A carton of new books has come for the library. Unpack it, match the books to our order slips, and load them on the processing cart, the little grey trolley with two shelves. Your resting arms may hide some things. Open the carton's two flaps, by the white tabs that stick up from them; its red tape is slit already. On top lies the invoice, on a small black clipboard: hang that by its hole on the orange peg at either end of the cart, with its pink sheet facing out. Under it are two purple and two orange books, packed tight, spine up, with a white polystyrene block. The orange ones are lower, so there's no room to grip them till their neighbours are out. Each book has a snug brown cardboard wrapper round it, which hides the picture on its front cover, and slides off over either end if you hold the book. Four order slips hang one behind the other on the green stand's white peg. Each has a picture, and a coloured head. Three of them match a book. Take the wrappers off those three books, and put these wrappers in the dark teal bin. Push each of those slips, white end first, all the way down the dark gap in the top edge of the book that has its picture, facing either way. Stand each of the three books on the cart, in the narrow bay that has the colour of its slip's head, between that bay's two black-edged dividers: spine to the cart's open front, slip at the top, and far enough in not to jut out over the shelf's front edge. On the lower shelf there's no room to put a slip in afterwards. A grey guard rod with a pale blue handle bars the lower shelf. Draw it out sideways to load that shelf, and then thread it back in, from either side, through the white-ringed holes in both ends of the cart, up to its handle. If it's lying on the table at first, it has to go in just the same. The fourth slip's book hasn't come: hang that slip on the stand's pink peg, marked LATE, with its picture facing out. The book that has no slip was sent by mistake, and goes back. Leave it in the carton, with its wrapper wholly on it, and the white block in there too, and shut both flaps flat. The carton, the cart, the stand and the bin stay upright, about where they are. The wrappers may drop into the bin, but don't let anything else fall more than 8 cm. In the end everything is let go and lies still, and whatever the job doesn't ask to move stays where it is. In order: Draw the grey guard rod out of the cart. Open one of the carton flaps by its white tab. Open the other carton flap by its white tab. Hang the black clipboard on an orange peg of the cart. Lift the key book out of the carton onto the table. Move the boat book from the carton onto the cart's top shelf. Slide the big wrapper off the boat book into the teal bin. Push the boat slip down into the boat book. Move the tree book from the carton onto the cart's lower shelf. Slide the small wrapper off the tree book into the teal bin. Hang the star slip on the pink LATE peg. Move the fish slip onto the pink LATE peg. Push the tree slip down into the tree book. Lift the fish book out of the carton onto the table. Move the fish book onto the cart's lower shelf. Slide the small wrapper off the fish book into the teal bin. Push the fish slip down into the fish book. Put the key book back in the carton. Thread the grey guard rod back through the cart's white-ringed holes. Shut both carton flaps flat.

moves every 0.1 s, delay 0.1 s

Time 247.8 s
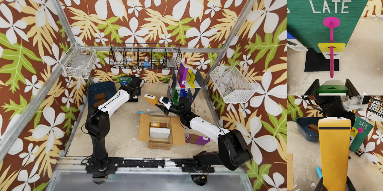C550 R521663368417522551545472585025 L481671404499571570600498502035

L499497501
L499497501
L499496502
L500497501
L500497501
hold
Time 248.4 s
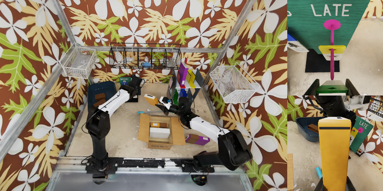C550 R521663368417522551545472585025 L481671405498571570600499503035

hold
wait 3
L501499503501501500500
L502499505502502501500
L502499505
L503500504
